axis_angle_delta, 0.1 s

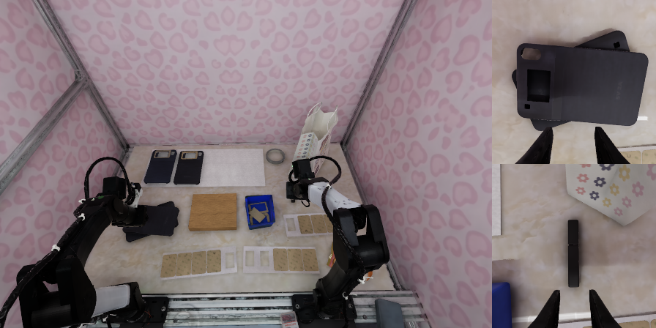R 401 -264 79, 49 -2 -87, -5 -100 0, 29. L 276 338 103, 32 -1 -95, 1 -100 1, 44. Camera -118 -55 890, 64 0 -77, -1 -100 0

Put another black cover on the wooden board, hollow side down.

right gripper: 3.0
left position: 0.1 1.0 -1.1; rotation: 0.01 0.88 -0.47 5.0; gripper: 4.4
